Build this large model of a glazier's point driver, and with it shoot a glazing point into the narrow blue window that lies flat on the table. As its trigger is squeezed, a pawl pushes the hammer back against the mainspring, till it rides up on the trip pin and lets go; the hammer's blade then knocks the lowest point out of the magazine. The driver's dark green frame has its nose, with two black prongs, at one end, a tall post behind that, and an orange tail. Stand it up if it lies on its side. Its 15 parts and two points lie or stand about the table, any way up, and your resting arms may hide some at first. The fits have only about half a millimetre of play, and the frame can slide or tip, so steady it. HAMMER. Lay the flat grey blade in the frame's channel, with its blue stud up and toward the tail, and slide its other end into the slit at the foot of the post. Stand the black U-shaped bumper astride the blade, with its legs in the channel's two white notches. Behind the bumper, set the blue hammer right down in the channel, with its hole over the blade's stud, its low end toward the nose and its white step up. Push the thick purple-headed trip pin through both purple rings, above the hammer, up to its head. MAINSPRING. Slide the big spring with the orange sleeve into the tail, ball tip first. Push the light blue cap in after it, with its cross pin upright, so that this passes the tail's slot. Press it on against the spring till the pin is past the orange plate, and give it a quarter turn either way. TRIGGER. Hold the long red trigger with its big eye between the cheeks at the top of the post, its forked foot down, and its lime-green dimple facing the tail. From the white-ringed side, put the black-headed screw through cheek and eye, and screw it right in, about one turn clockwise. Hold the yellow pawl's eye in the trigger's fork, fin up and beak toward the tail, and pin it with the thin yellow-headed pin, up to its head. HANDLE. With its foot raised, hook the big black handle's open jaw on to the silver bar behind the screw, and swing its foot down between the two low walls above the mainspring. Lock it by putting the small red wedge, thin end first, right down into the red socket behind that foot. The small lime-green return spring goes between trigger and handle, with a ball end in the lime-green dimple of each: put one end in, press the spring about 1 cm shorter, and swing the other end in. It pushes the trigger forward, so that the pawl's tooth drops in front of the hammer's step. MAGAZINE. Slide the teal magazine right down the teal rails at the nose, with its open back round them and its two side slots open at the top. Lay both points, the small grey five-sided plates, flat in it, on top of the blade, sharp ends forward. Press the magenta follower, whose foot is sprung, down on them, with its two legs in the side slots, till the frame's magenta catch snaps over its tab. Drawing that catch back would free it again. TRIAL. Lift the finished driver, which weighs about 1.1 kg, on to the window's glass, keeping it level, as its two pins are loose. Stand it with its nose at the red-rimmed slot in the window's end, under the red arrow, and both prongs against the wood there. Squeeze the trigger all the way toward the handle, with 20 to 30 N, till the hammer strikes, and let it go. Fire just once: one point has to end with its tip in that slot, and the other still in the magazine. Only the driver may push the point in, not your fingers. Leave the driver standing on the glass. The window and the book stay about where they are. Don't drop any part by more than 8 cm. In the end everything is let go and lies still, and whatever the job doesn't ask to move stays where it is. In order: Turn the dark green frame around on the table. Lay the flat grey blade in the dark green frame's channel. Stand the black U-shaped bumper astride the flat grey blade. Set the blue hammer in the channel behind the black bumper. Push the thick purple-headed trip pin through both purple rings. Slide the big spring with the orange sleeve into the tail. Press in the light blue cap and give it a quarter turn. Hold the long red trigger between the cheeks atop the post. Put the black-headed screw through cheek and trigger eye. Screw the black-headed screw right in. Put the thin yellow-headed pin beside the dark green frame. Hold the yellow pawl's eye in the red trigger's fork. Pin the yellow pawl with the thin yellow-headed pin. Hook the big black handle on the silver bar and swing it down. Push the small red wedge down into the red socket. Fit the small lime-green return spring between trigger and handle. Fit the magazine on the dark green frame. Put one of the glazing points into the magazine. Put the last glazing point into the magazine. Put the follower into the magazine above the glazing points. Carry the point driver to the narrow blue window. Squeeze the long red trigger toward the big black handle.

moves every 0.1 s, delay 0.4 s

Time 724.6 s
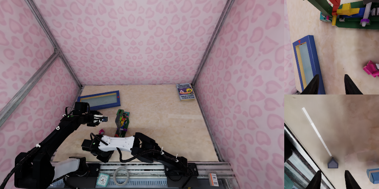C550 R446715298500600502540499592040 L427689354534580550498554416044

R503509500
R504509500
R505508500
R504506500
